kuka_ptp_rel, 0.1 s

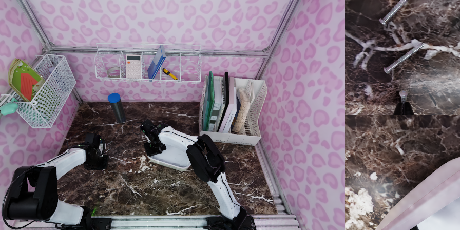R joints 44 129 100 -49 -5 22, 333 48 31, 9 23 -97, 41 -89 -17, 13. L joints -2 86 42 -34 -1 -1, 267 301 21, 20 1 -98, 0 -100 -2, 2. Camera -107 -46 876, 64 -1 -77, -1 -100 1

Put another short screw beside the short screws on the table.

R: PTP_REL {A1 0.04, A2 -0.02, A3 -0.04, A4 0.05, A5 0.06, A6 0.03}
R: GRIP(12.7)
L: PTP_REL {A1 0.00, A2 0.11, A3 0.01, A4 0.02, A5 0.00, A6 0.00}
L: GRIP(0.0)
